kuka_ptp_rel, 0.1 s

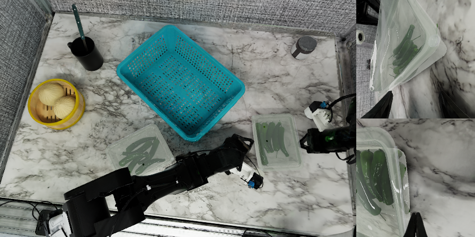R joints -21 108 74 -61 -18 -29, 316 -370 49, 3 31 -95, 13 -94 -30, 0. L joints -61 127 73 22 -2 65, 284 -199 37, 43 -73 -53, -59 21 -78, 65. Camera 148 -3 756, 28 3 -96, 11 -99 0

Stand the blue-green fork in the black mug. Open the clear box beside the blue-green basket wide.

R: PTP_REL {A1 0.61, A2 -0.06, A3 -0.05, A4 -0.25, A5 0.10, A6 0.04}
L: PTP_REL {A1 0.06, A2 0.01, A3 0.03, A4 0.23, A5 0.19, A6 -0.77}
